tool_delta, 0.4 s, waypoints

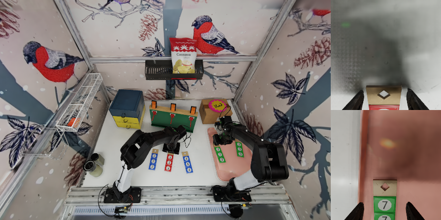R 356 843 416, -1 99 17, 99 -1 12, 57. L 35 886 368, 1 100 0, 98 -1 -20, 54. Camera 899, -1 77 64, 100 1 0

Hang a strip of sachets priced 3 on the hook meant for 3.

R500500500500500500501 L500500500500500500482
